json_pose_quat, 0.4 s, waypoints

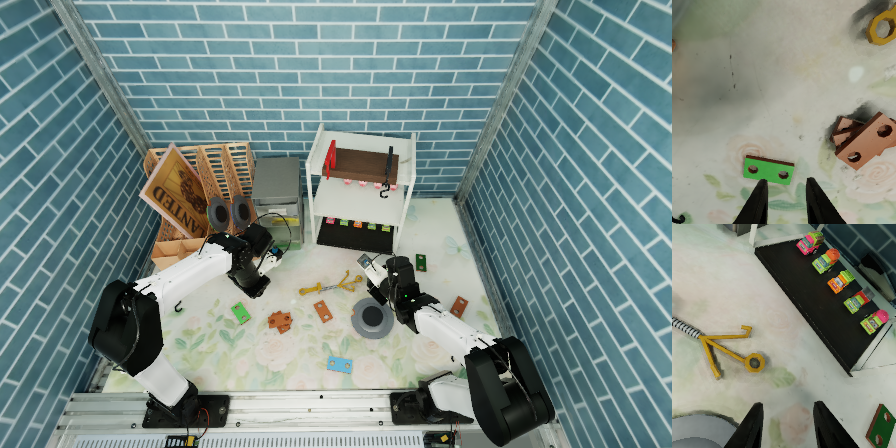R 330 -186 98, 73 28 -62, 60 -71 38, 37. L 288 160 93, 9 -2 -100, -62 -78 -5, 28. Camera -128 -60 894, 64 -1 -77, -1 -100 1
{"right": {"position": [0.330, -0.186, 0.098], "rotation": [0.028, 0.816, 0.380, 0.435], "gripper": 0.037}, "left": {"position": [0.288, 0.160, 0.093], "rotation": [0.008, -0.942, 0.332, -0.046], "gripper": 0.028}}

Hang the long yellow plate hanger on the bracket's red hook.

{"right": {"position": [0.309, -0.107, 0.079], "rotation": [0.023, 0.763, 0.607, 0.220], "gripper": 0.036}, "left": {"position": [0.273, 0.247, 0.125], "rotation": [-0.014, -0.986, 0.104, -0.127], "gripper": 0.029}}
